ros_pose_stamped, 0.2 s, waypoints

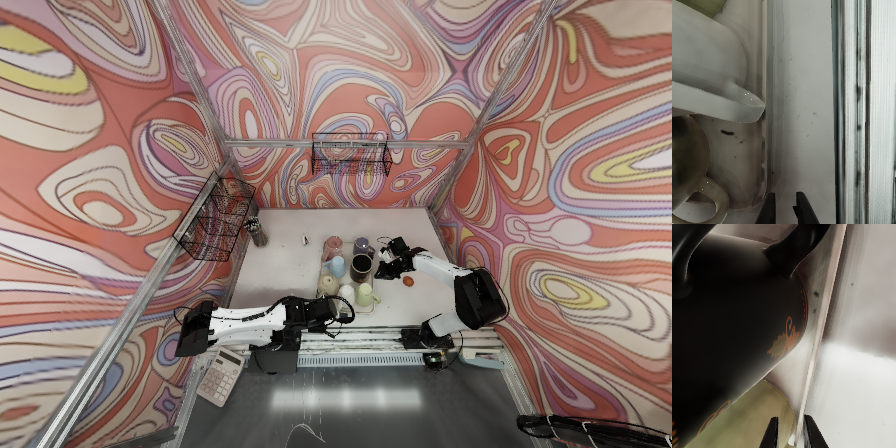R 245 -132 72, 2 51 -86, 2 -86 -51, 15. L 78 108 69, 25 -32 -91, -96 1 -27, 15. Camera -121 71 903, 63 -1 -77, -1 -100 1
right_pose: {position: {x: 0.2455, y: -0.1322, z: 0.0721}, orientation: {x: -0.965, y: -0.008, z: -0.014, w: 0.262}}
right_gripper: {position: 0.0150}
left_pose: {position: {x: 0.0776, y: 0.1078, z: 0.0694}, orientation: {x: 0.671, y: -0.712, z: 0.208, w: 0.018}}
left_gripper: {position: 0.0146}

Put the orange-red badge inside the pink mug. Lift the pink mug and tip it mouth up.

right_pose: {position: {x: 0.2372, y: -0.1392, z: 0.0690}, orientation: {x: -0.967, y: 0.008, z: 0.000, w: 0.253}}
right_gripper: {position: 0.0136}
left_pose: {position: {x: 0.0825, y: 0.1051, z: 0.0737}, orientation: {x: 0.669, y: -0.709, z: 0.222, w: 0.004}}
left_gripper: {position: 0.0136}
